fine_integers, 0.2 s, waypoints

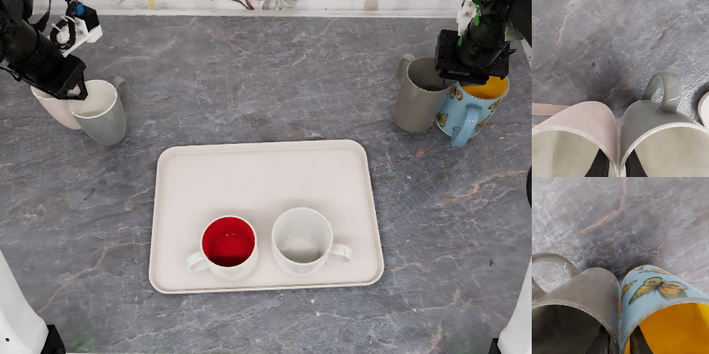R 479 -296 122, 19 -4 -98, -17 -99 1, 16. L 451 342 113, 17 -14 -98, -47 -88 4, 14. Camera 0 2 714, 44 2 -90, 2 -100 -1
47923,-29589,12185,30900,-2625,3085,1591,45144,34195,11263,29434,-7322,2995,1421

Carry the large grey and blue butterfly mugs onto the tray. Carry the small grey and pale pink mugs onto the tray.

48684,-29491,14859,30817,-2614,4271,0,45873,34346,13724,29406,-7366,4071,0
